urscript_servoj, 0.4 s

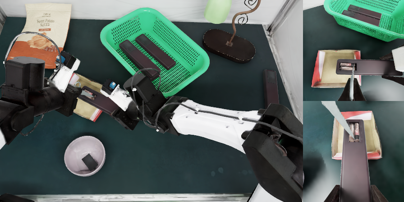R joints 48 107 64 -2 -8 -8, 304 74 78, 35 61 -71, 87 -50 0, 46. L joints -16 68 47 -23 12 8, 320 182 164, 61 -38 -69, -49 -87 5, 4. Camera -7 6 728, 47 -5 -88, -1 -100 5
servoj([0.8402, 1.8660, 1.1177, -0.0408, -0.1443, -0.1394]) # right
rq_move(122) # right
servoj([-0.2772, 1.1884, 0.8118, -0.4013, 0.2084, 0.1410]) # left
rq_move(245) # left

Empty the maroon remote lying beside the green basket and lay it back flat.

servoj([0.8406, 1.8631, 1.1167, -0.0358, -0.1460, -0.1414]) # right
rq_move(253) # right
servoj([-0.3219, 1.1776, 0.8046, -0.4027, 0.1776, 0.1100]) # left
rq_move(255) # left
